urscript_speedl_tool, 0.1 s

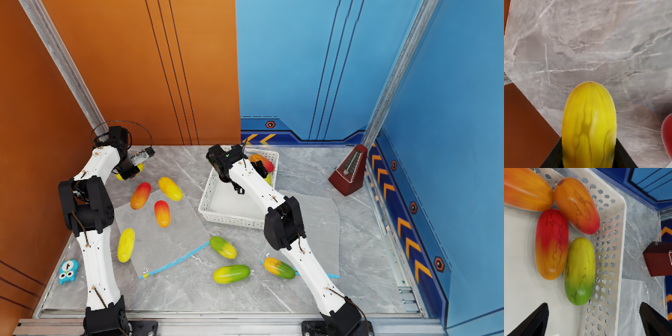R 20 774 623, 50 71 50, 81 -58 1, 88. L -484 822 686, -22 90 36, 61 42 -67, 42. Camera 890, 1 76 65, 100 -1 0

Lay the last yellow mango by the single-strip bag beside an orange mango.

speedl(in_tool([0.014, 0.010, -0.014, 0.01, 0.03, 0.06]), a=5) # right
rq_move(15) # right
speedl(in_tool([-0.001, 0.005, 0.080, 0.00, 0.00, 0.00]), a=5) # left
rq_move(161) # left
